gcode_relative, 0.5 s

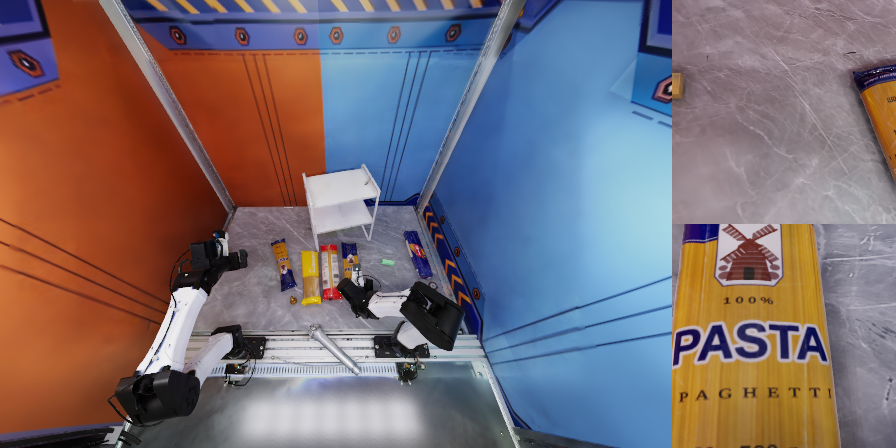R 255 -155 37, 78 -4 -62, 0 -100 6, 89. L 284 343 211, 72 10 -69, 14 -99 1, 96. Camera -127 -67 890, 65 0 -76, -1 -100 -1

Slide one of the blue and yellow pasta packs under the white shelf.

T1 G91 G1 X7.1 Y0.7 Z-20.4 A0.1 B0.2 C0.2 S89.2
